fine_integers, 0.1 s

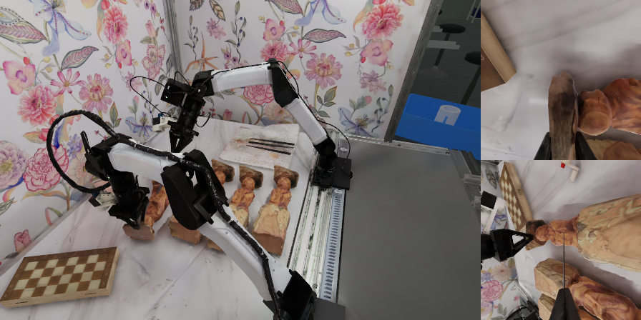R 464 -28 164, 15 66 -74, -5 -74 -67, 1. L 466 198 75, -2 -1 -100, 15 -99 0, 23. Camera 11 595 675, 28 -75 -59, -94 -34 -1
46442,-2771,16356,-24060,1239,-1581,142,46573,19778,7512,31280,2348,-309,2340

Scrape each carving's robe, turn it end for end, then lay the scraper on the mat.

46172,-6480,17013,-24527,2224,-1831,0,46594,19790,7495,31268,2333,-287,0
